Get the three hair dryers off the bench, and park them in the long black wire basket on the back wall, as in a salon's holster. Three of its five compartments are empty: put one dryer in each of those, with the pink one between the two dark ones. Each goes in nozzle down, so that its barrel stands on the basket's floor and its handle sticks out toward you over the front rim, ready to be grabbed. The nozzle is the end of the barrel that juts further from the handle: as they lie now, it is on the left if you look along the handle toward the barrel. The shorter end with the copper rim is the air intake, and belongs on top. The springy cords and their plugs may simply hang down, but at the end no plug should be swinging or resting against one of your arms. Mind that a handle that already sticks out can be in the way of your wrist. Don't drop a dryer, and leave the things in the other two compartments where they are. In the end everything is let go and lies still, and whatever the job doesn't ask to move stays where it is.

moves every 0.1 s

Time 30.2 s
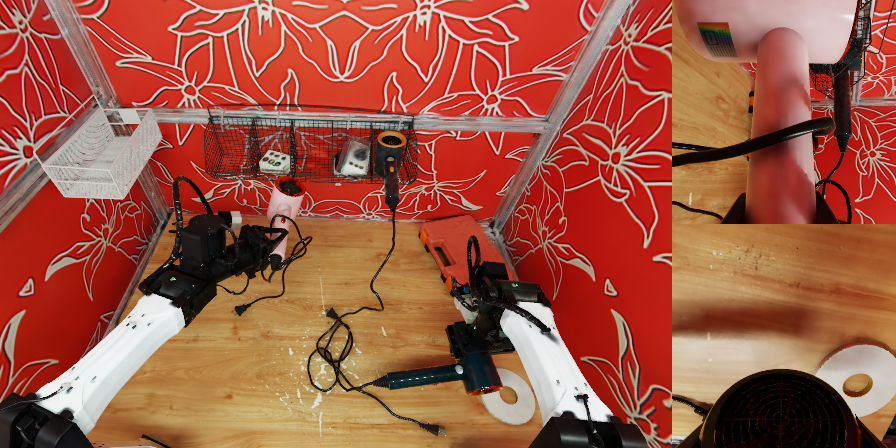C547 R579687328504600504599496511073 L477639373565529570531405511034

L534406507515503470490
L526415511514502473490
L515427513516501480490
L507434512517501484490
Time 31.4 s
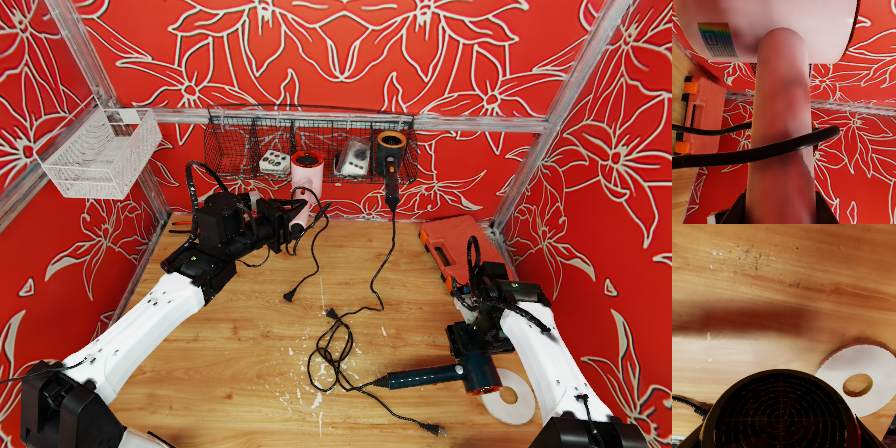C547 R579687328504600504599496511073 L487625380571514569507401512034

L498460494516501495490
L498469494513501496490
L498477495510501497490
L499485497506500498490
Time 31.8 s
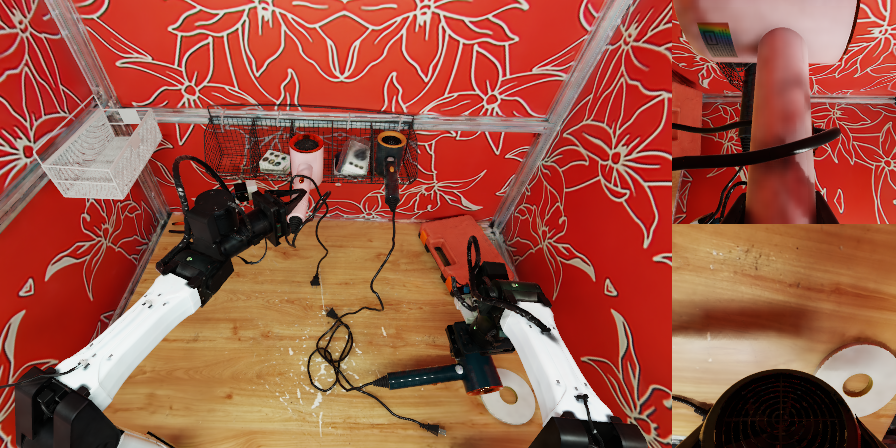C547 R579687328504600504599496511073 L487616378572503569504400501034

L499494499503500499490
hold
L500505502
L500506502
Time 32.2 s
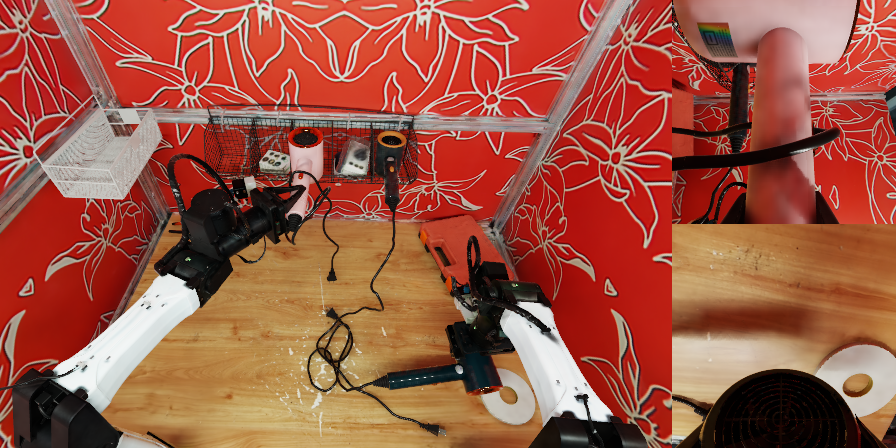C547 R579687328504600504599496511073 L487614378572500569503400498034

L499506502
L500506502
L500506502
L500506502
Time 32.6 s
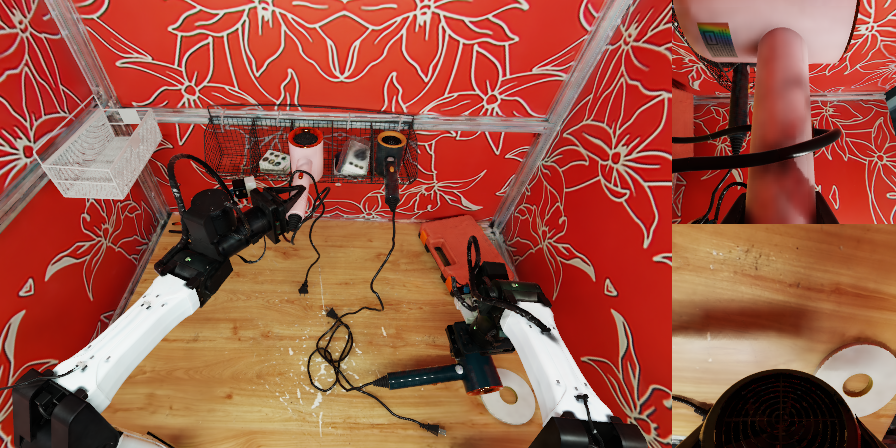C547 R579687328504600504599496510073 L487614378572500569503400498034

L500506502
L500506502
L500505502
L500505502
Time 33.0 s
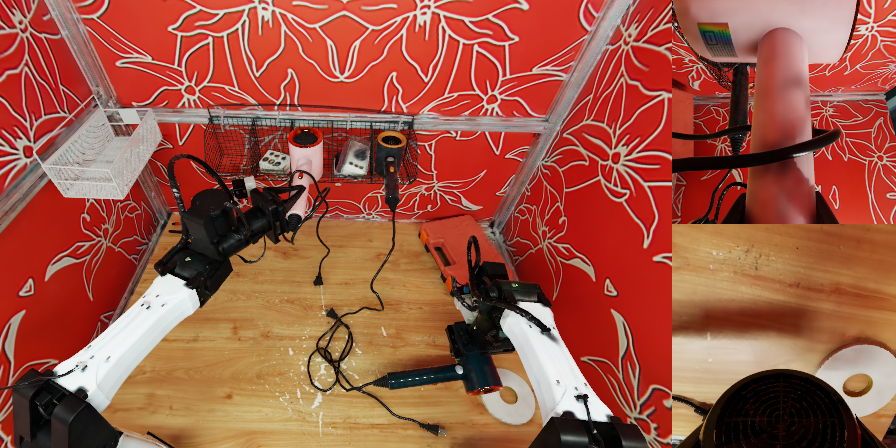C547 R579687328504600504599496510073 L487614378572500569503400498034

L500505502
L500505501
L500505501
L500505501
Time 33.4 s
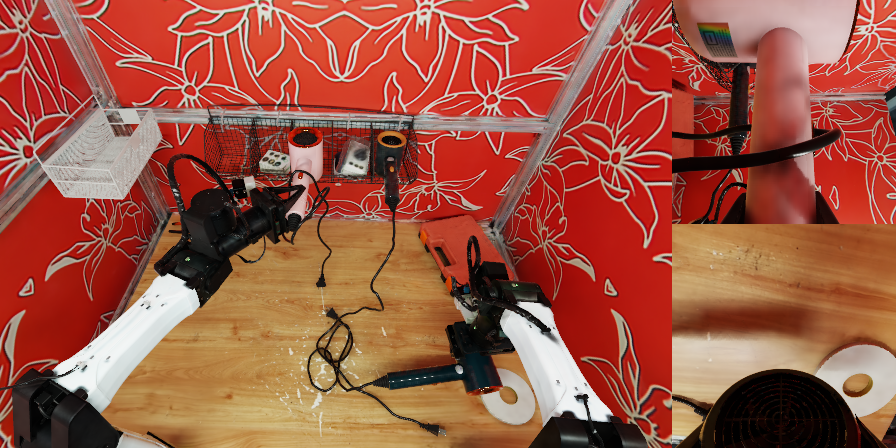C547 R579687328504600504599496510073 L487614378572500569503400498034

L500505501
L500505501
L501505501
L501504501
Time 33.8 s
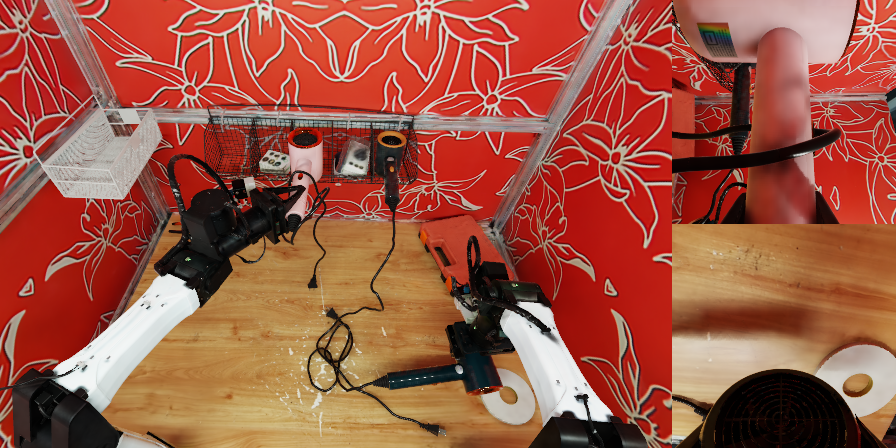C547 R579687328504600504599496510073 L487615378572501569503400498034

L501503501
L501502501
L500502501
hold
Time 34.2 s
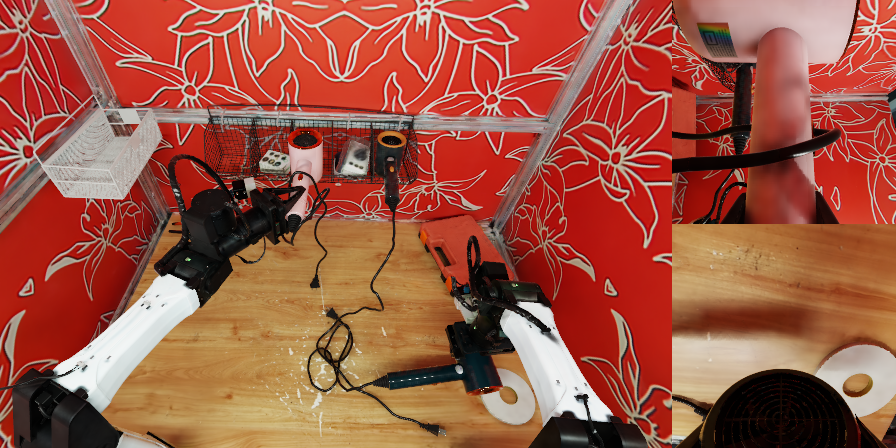C547 R579687328504600504599496510073 L487615378572501569503400499034

hold
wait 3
L501501506
L501502511501499500490
L502503524
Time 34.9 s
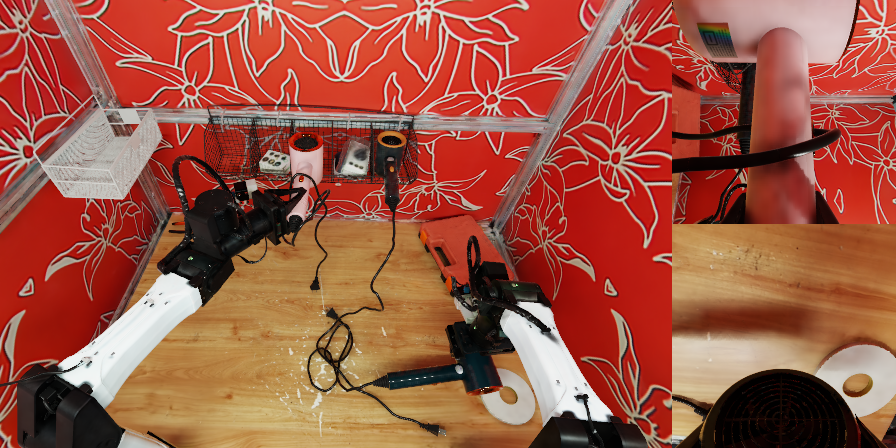C547 R579687328504600504599496510073 L487618380572504570504400501034

L502498533503498498490
L502490545506498497490
L501484550507498497490
L500489552507499497490
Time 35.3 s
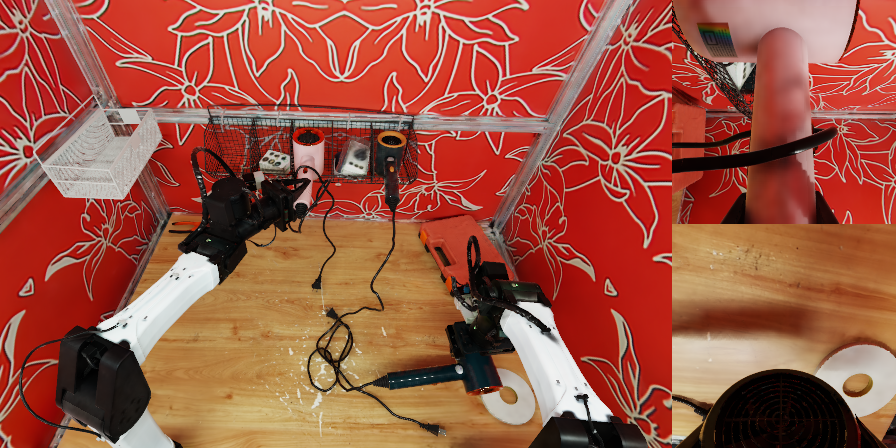C547 R579687328504600504599496510073 L488622393570505571505400502034

L500494550506500497490
L500505539505501498490
L501513530504502498490
L502511516505502498490
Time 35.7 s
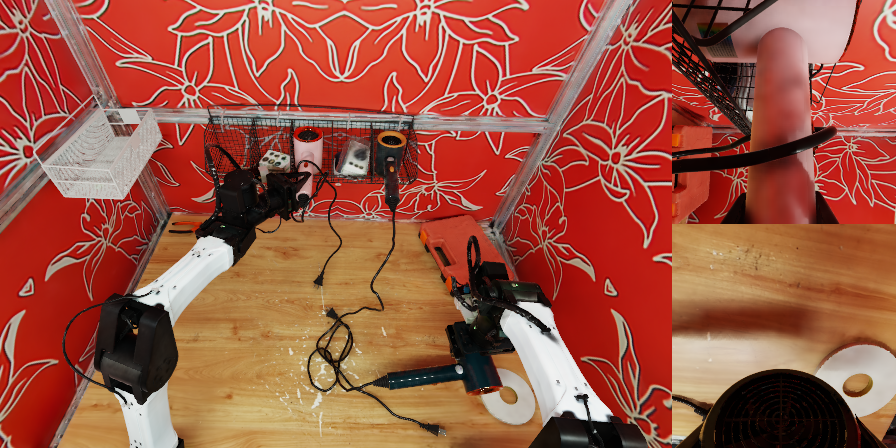C547 R579687328504600504599496510073 L487632410568506573505400504034

L503503509507502497490
L503496503508502497490
L502501502506502497490
L502505502505502498490
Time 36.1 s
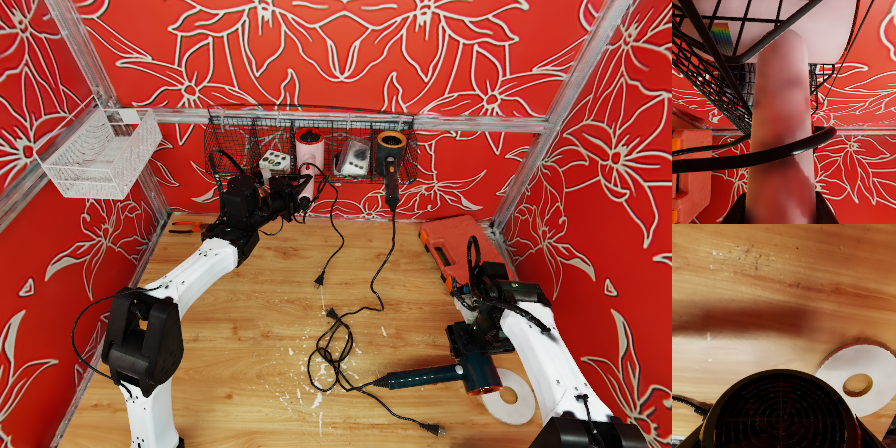C547 R579687328504600504599496510073 L488635411569502572503400500034

L501506502504501498490
L501503501503501499490
L501502501
L501502501
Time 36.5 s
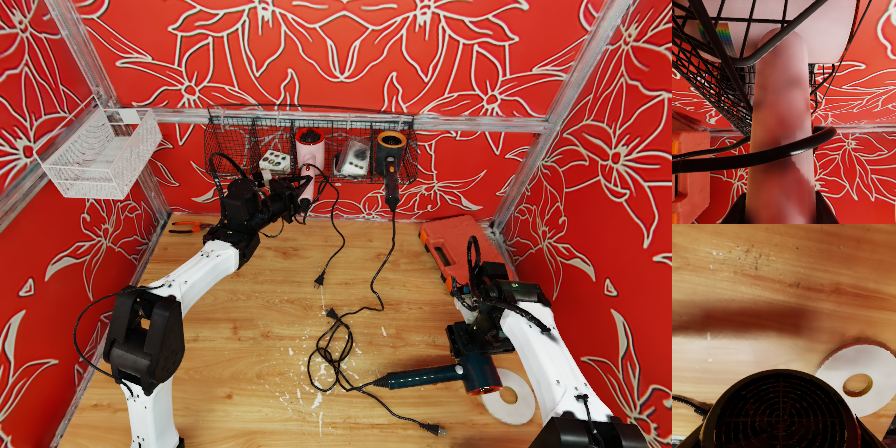C547 R579687328504600504599496510073 L488635412570500572503400497034

L501502501
L501502501
L501502501
L500502501
hold
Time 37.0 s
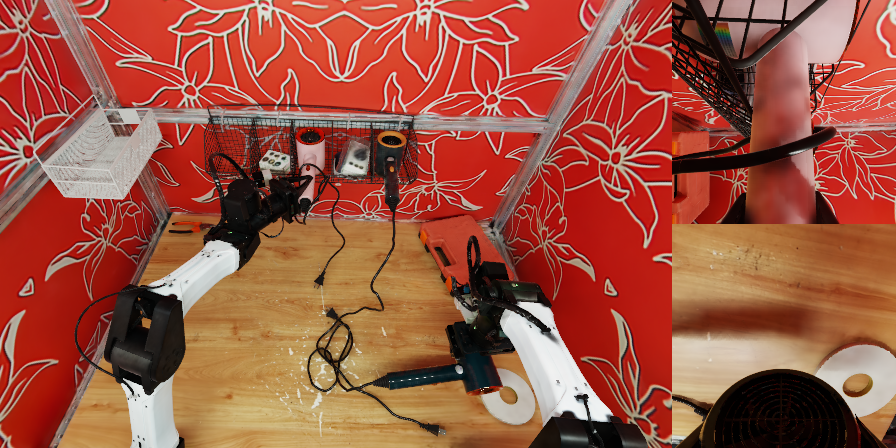C547 R579687328504600504599496510073 L488635412570499571502400497034

hold
hold
hold
L500501500499500500540
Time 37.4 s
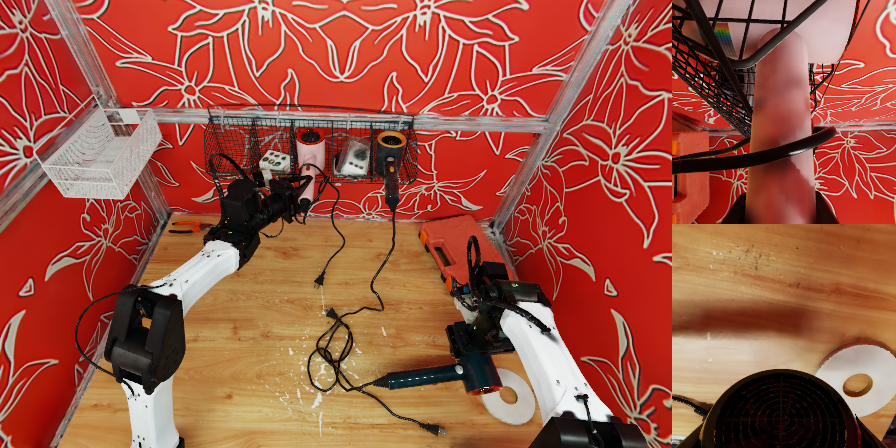C547 R579687328504600504599496510073 L488635412570498571502400496037

L500501500499500500540
L500503500498500500540
L501514501493500501514
L501517501492500502509
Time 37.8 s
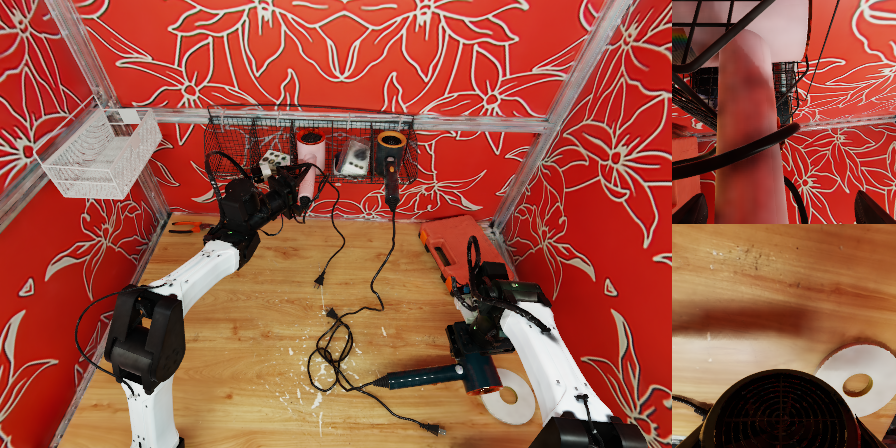C547 R579687328504600504599496510073 L488631412570492571500401489083

L501517501492500502500
L501517501492500502500
L501516501492500502500
L500513501494500501500
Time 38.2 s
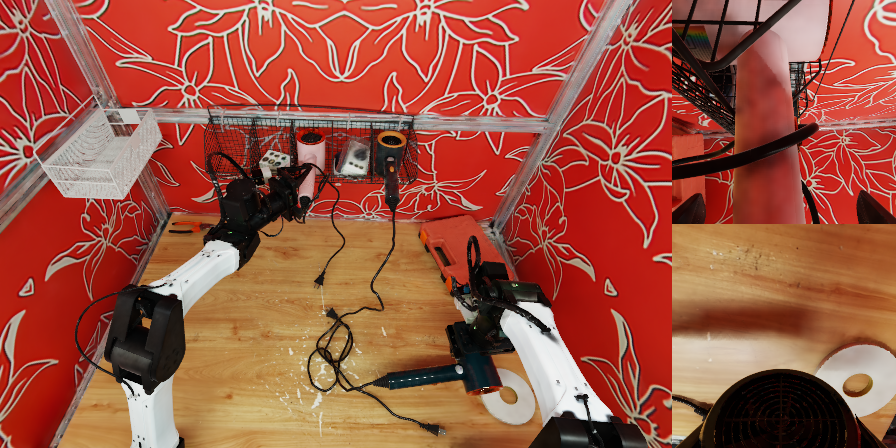C547 R579687328504600504599496510073 L488634412570497571501400494084

L500509500496500501500
L500504500
L495503494
L489501489
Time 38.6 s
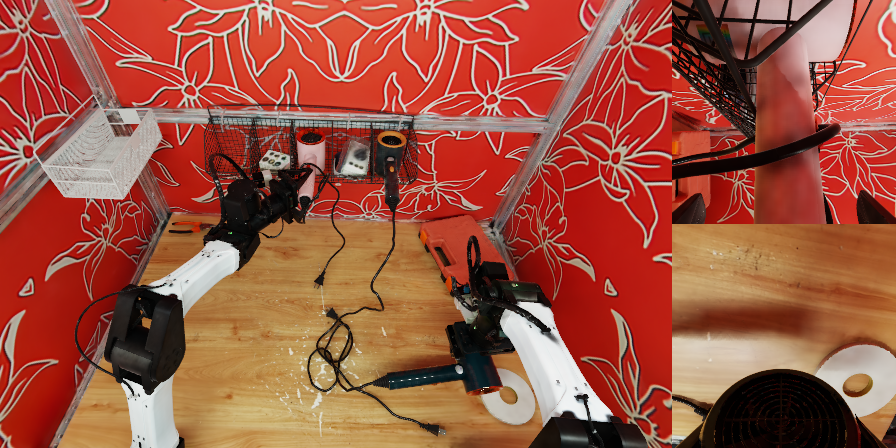C547 R579687328504600504599496510073 L488636412570499571502400497084

L477499475501500501500
L466490464504501502500
L459480452510503509500
L457478446515506518500
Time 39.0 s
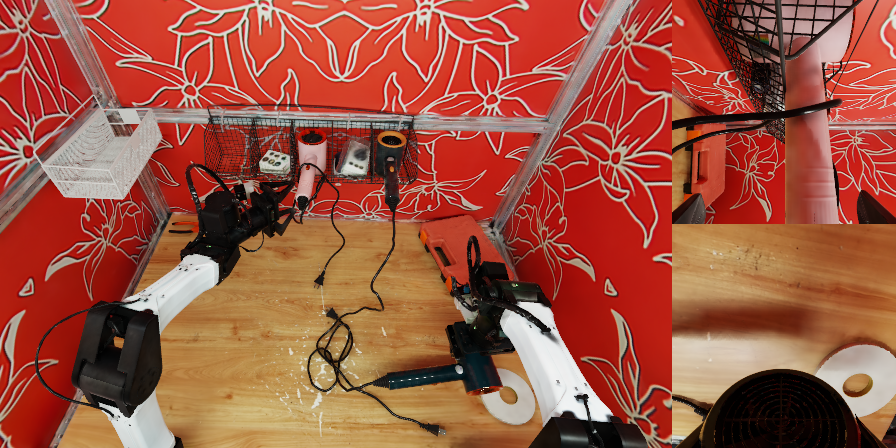C547 R579687328504600504599496510073 L476638402569505572508400499084

L461484441518510524500
L466492438519512528500
L481505435519515530500
L494515433518518530500
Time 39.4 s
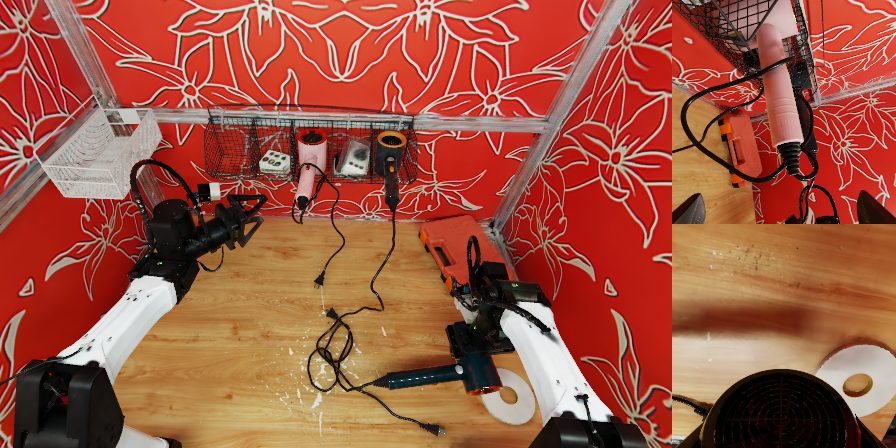C547 R579687328504600504599496510073 L463633386572508569527406482084

L514523433518521529495
L526528435518522528495
L539531440518522526495
L547533442517523525500
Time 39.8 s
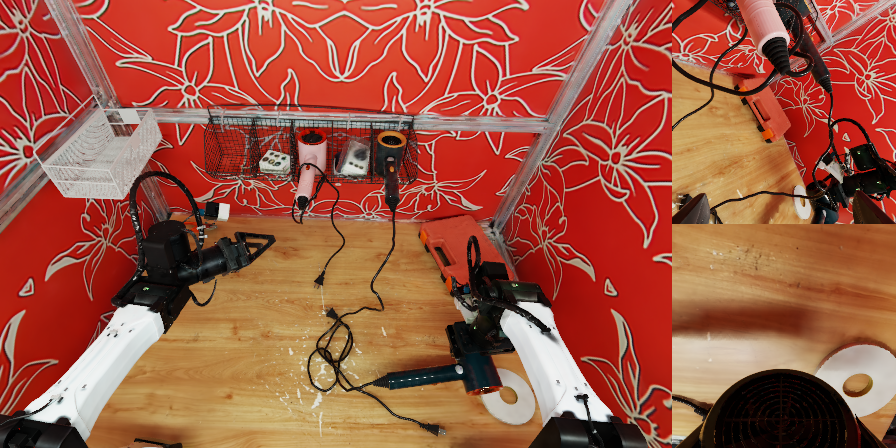C547 R579687328504600504599496510073 L470640363583518553545422456079

L551533446517522523500
L549534450517520521500
L547534454518519521495
L546534457518518520495
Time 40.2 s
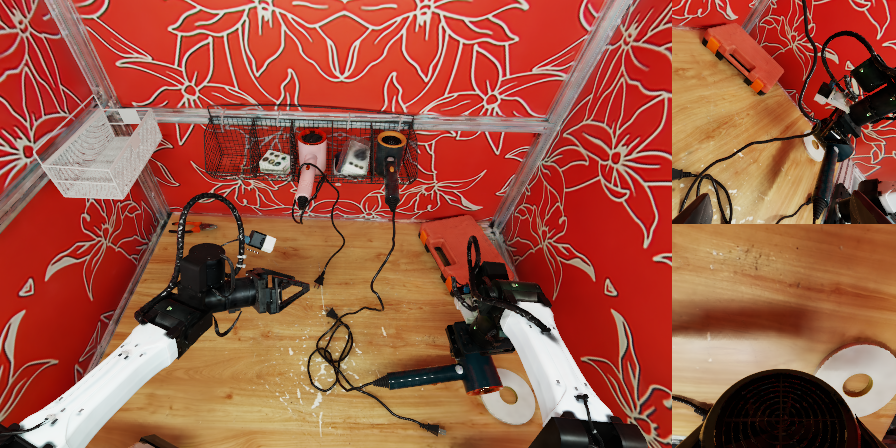C547 R579687328504600504599496510073 L488650345590529534544440434075

L545533461519518520500
L545534463520517520500
L546536467520517521500
L547540471520517521500
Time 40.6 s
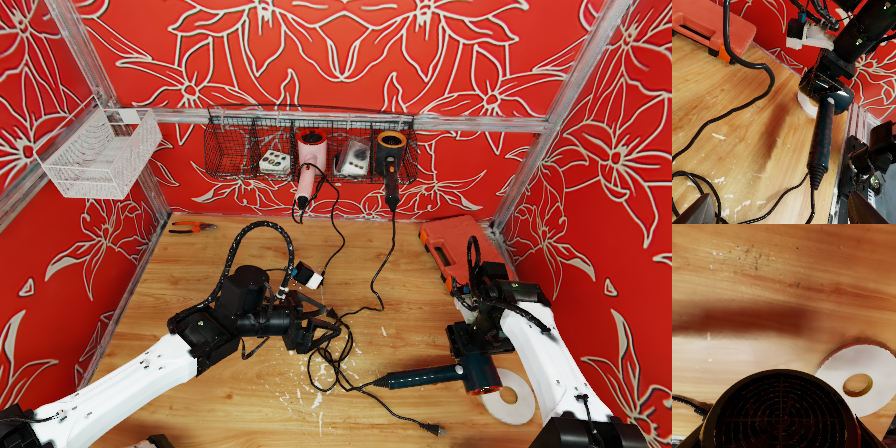C547 R579687328504600504599496510073 L504659329590540519535460415074

L547540474520517521494
L548533477522517518494
L546525481522516515500
L543523483520514513500
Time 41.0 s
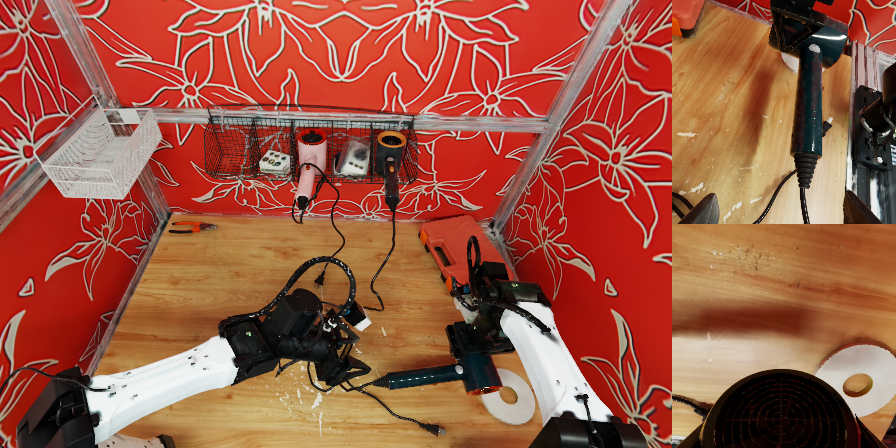C547 R579687328504600504599496510073 L519672318584554508521481404069

L535520487517511511500
L529518489515509509500
L521513494512506506500
L516509497509504505500
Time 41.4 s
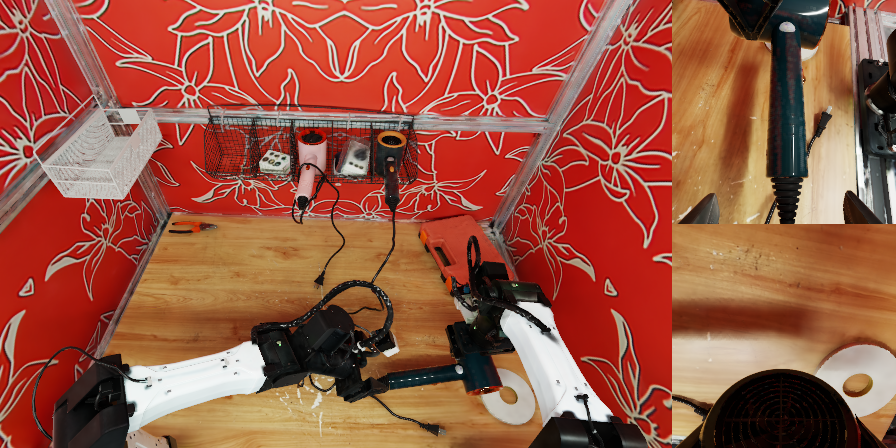C547 R579687328504600504599496510073 L527678313579561506512494401069

L510504501506502503500
L507501502505501501500
L505500502503501500500
L505500501
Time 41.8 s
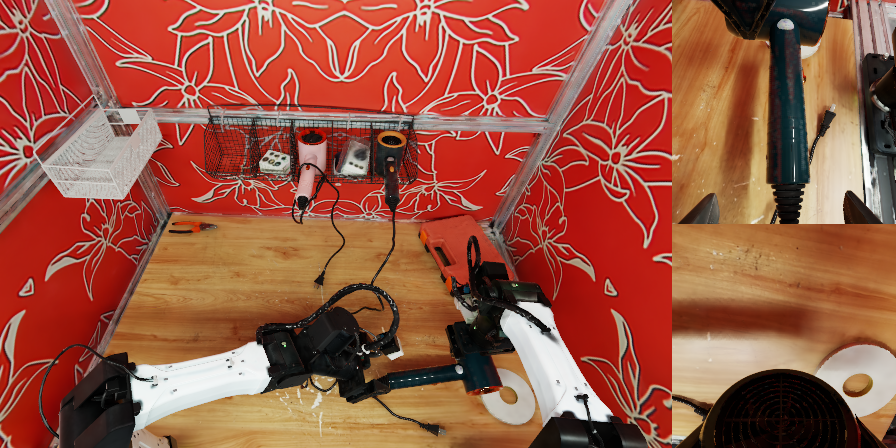C547 R579687328504600504599496510073 L528678313578562507511497401069

L505500501
L505500501
L504500501
L504499501
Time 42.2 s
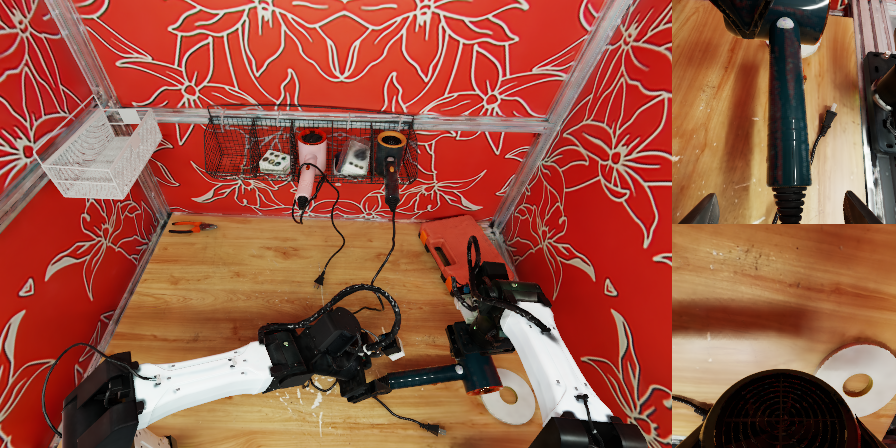C547 R579687328504600504599496510073 L529679313578562507510498401069

L503498500
L502498500
L501498500
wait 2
L508503499502499497500
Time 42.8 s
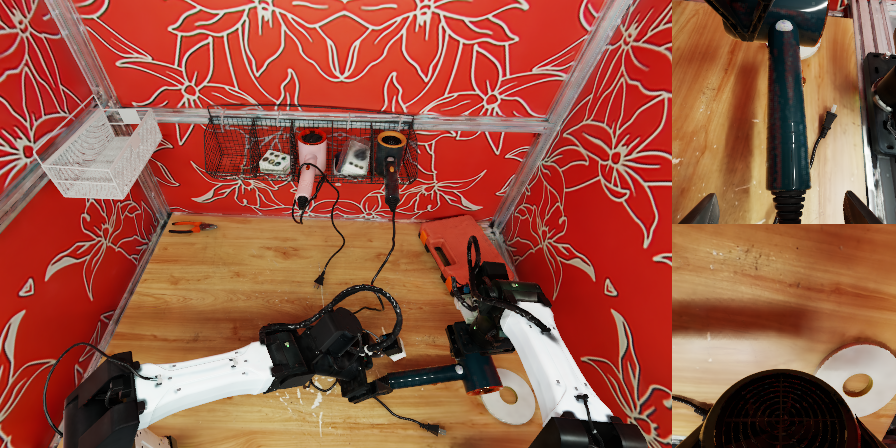C547 R579687328504600504599496510073 L530678313579561507510499401069

L514508498504499495500
L527520498504499495500
L535532500502498496500
L534533504500497498500
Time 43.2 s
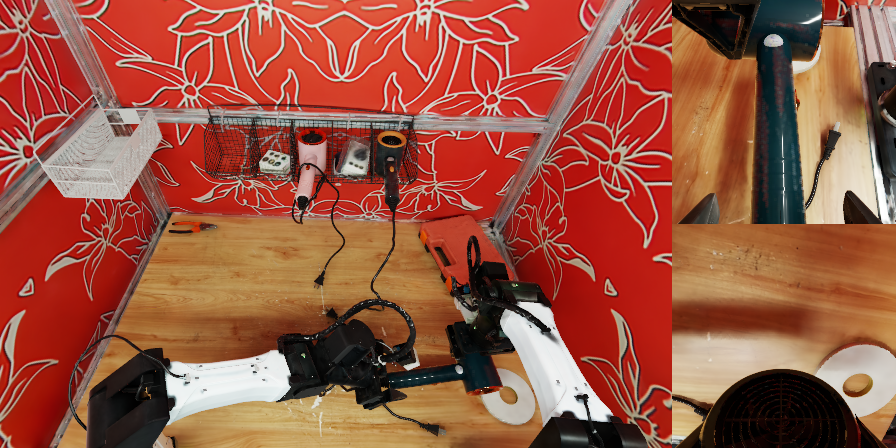C547 R579687328504600504599496510073 L537682312581558509509503400069

L530524506500497498500
L524506508501497495500
L521496508501497494500
L513495505500498495500
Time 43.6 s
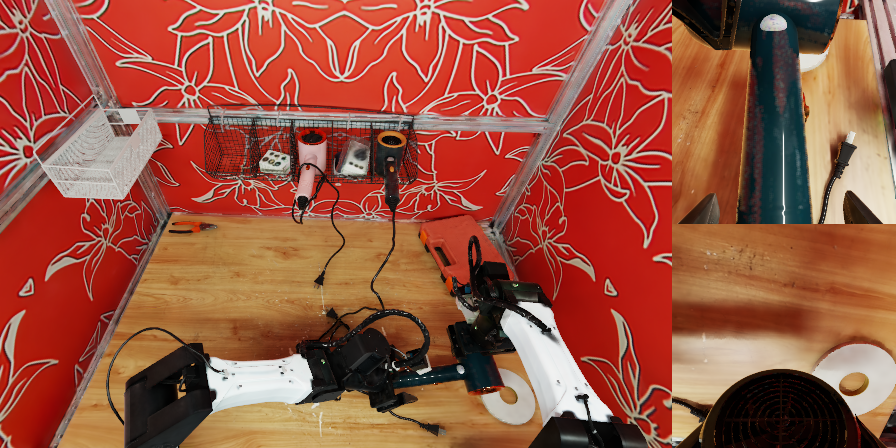C547 R580687328505600504599494510073 L544691313581558510510504401069

R497500500 L509497503499499497500
R497500500 L503500501
R498500500 L501502500
L500503500498499500460
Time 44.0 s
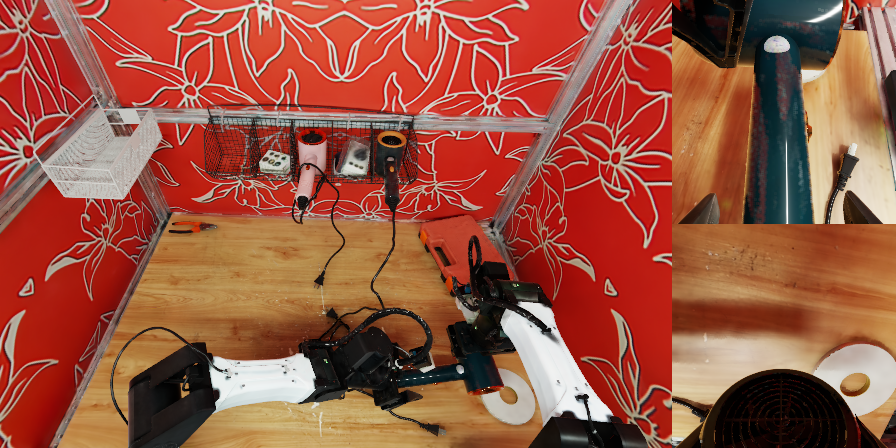C547 R580687328505600504599495510073 L546689313582556511510504401059

L500503500498499500460
L500504500498499500460
L499504499498499501467
L499504499498499501467
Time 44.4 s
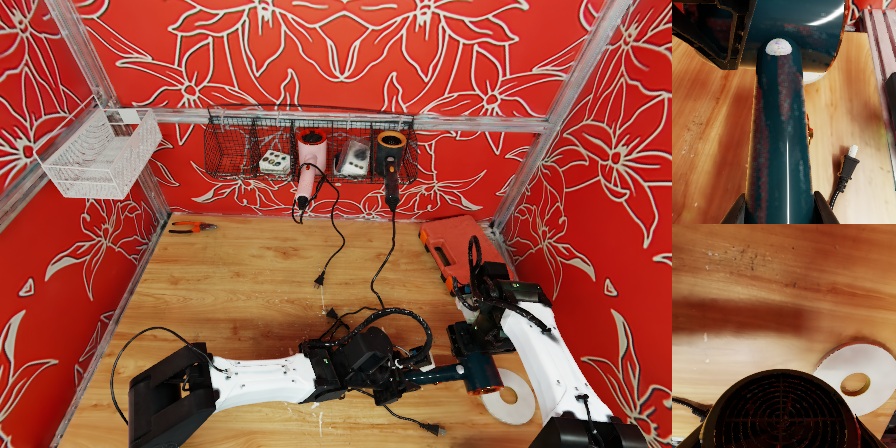C547 R579687328505600504599495510073 L547689314583555511511504401034

L499504499498499501467
L499504499
L499504499
L499504499
L499504499
L499504500
R498500501 L499503500
R498500501 L498503500
R498500501 L498503500
R498499501 L498503500
R498499501 L498503500
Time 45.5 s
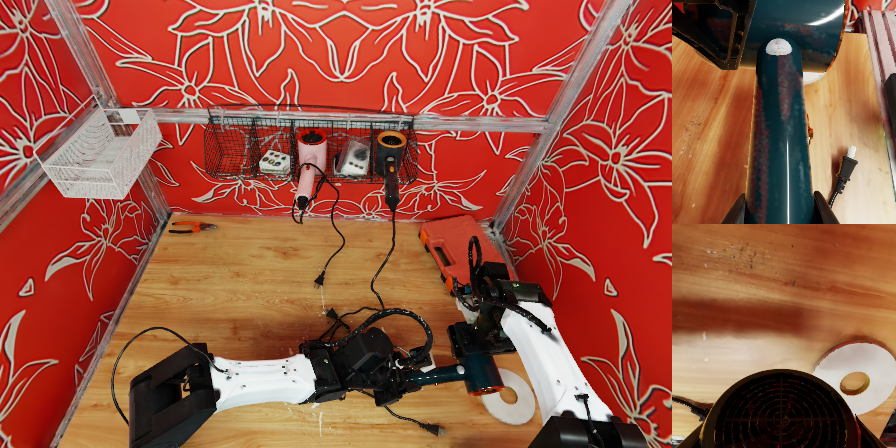C547 R580687328505600504599495510073 L547689313583555511511503401034

R498499501 L498503500
R498499501 L499503500
L499503500
R498499501500500501524 L498503500
R498499501501500501524 L498503500
R499499501501500501521 L499502500
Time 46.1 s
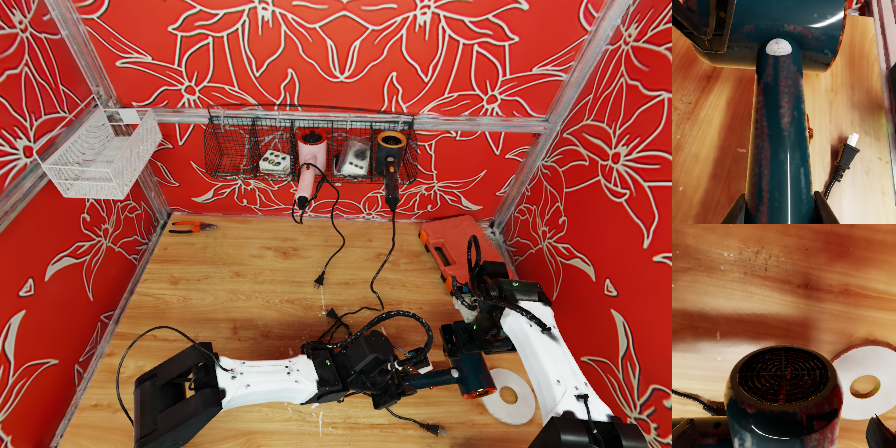C547 R577686328500600504599500511095 L544697312577563510515497401034

R507502500500500497500 L504485501506503495490
R510502500500501495500 L513463504509504488490
R511502500500501494500 L518455506511504484490
R510502500500501495500 L518456506510504485490
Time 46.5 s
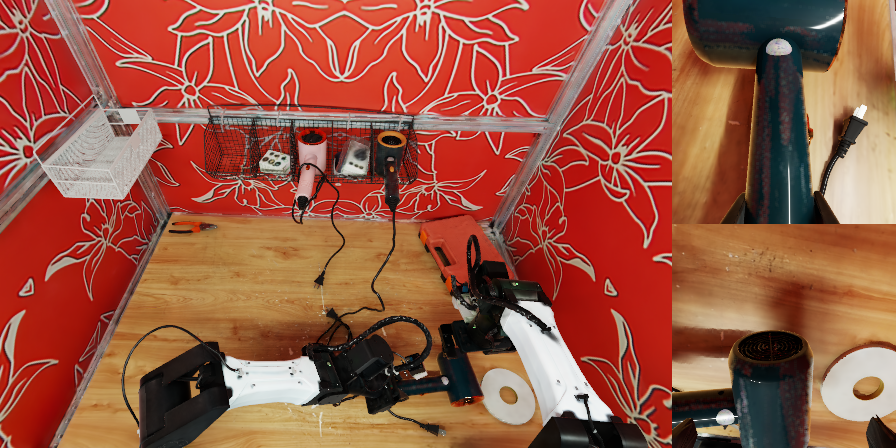C547 R577686328500600504599500511095 L542700312574567509514497401034

R508502499500500496500 L517458506509503485490
R505495499 L514464505507502487490
R503488499 L512474504505502490490
R501472501503500499500 L508485502502501494490
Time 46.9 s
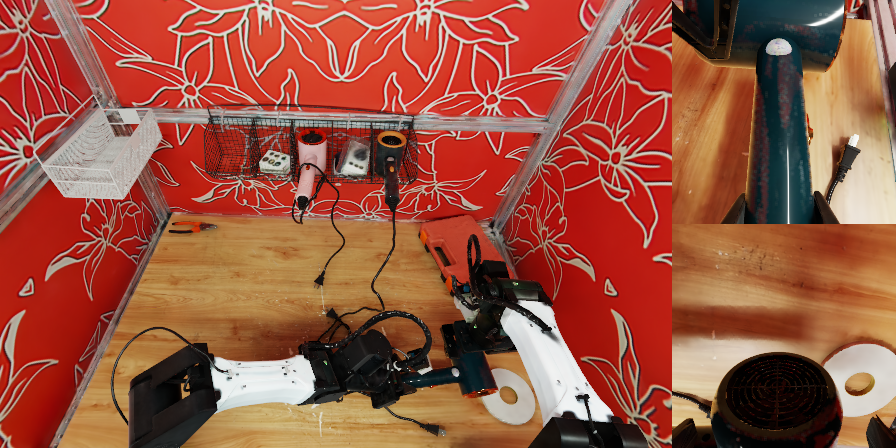C547 R578685328503600504599497511095 L545692313581558511512503401034

R500457505505500500500 L505495501
R500449509509500500500 L503499499
R500449511511500500500 L502500499
R500460510511500501500 L493500499497500500490
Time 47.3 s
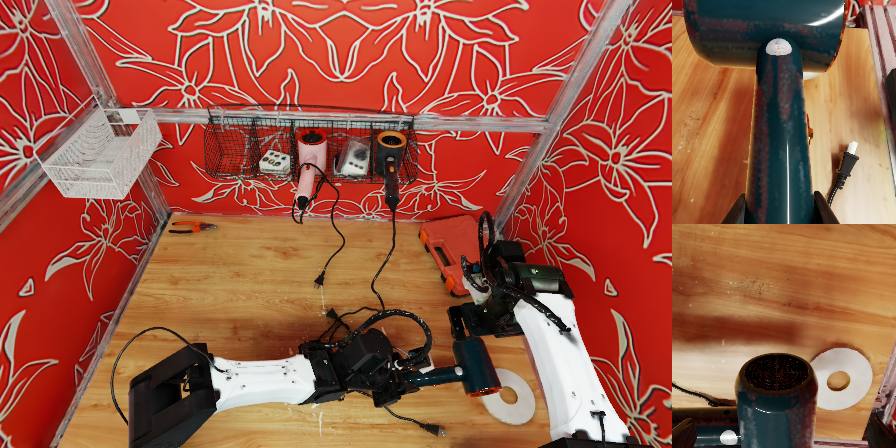C547 R579669333504599516599494510095 L546690313582556511511503401034

R500469510511500501500 L484500499495499500490
R500480508508499501500 L465497497491498499490
R500485508507499501500 L446496496486496498490
R499490506505499501500 L430493499482492496490
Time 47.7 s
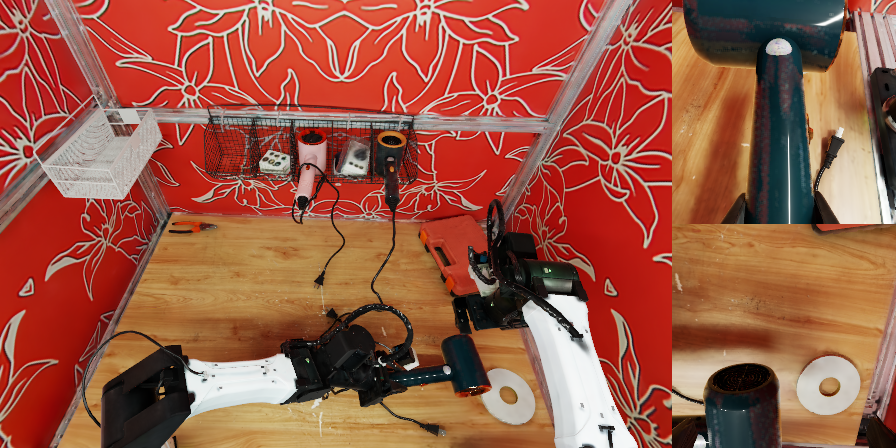C547 R579664334505597523599493509095 L536686312584554508513496401034

R499492505504499501500 L423490500478490494490
R499493505503499501500 L423487500477488491490
R499494505503499501500 L425485499476488489490
R498494504503499501500 L429484499476488486490
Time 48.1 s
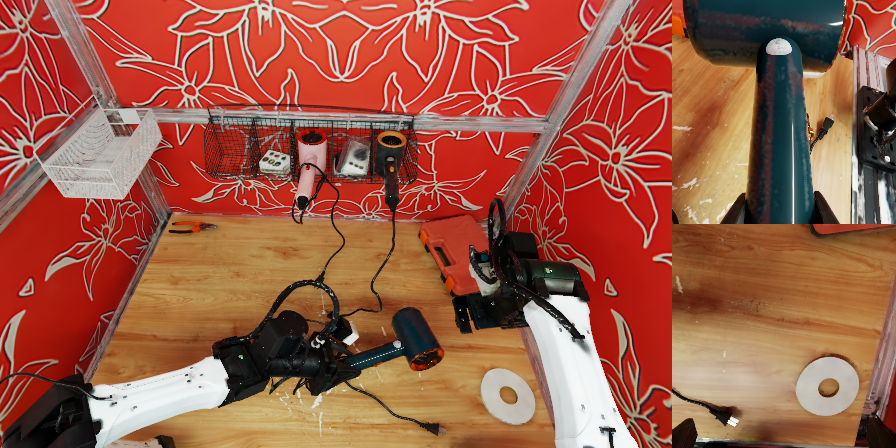C547 R580663335505597524599493509096 L512676317589544513526477406034

R498495504 L432484498475488485490
R498496504 L435484498477487483490
R498497503 L438482497478487482490
R499499502 L440480495480488481490
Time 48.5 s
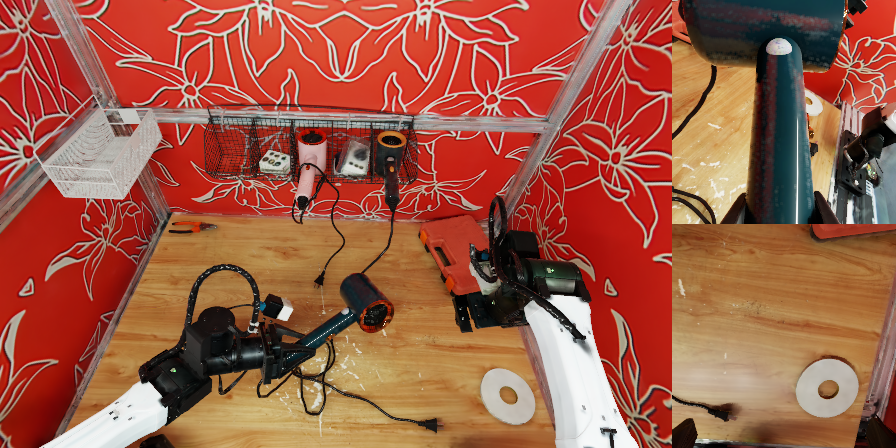C547 R579662335504597525599493509096 L489661321594523526534458416034

R499499502 L442479495481488480490
R500499502 L444479493481488480490
L446480492481488480490
L451479496477488479490
